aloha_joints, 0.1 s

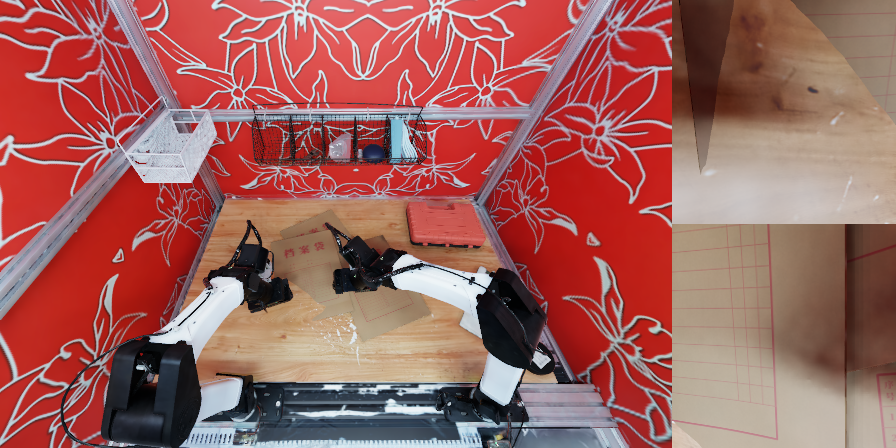R joints 48 109 79 -33 -3 38, 298 34 73, 25 35 -90, 22 -93 -30, 76. L joints -4 77 45 -43 12 -20, 256 243 64, 23 -24 -94, 20 -94 29, 77. Camera -59 63 787, 65 1 -76, 0 -100 -1
[-0.071, 1.346, 0.791, -0.757, 0.215, -0.351, 0.79, 0.843, 1.904, 1.371, -0.579, -0.055, 0.663, 0.78]

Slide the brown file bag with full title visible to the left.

[-0.071, 1.353, 0.812, -0.803, 0.242, -0.358, 0.78, 0.849, 1.915, 1.382, -0.595, -0.062, 0.678, 0.78]
